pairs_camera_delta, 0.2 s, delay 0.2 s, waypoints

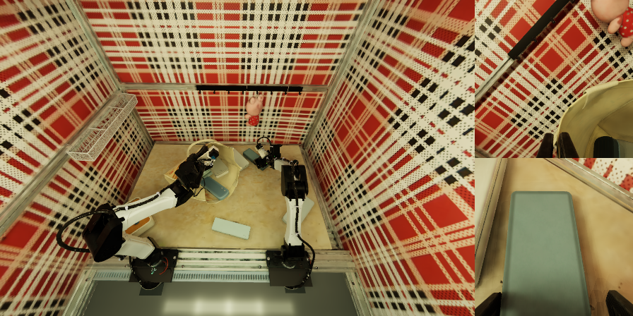R 147 4 1117, -45 -8 89, 78 -52 34, 82. L -152 -45 759, 15 -80 57, 70 50 51, 5. Camera 895, 1 -64 -77

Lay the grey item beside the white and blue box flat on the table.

R: position x=+1 y=-3 z=-12 rotation rx=-0.5 ry=+0.3 rz=-0.2 grip=+1 | L: position x=+6 y=+6 z=+4 rotation rx=-1.1 ry=+0.5 rz=+1.0 grip=-5
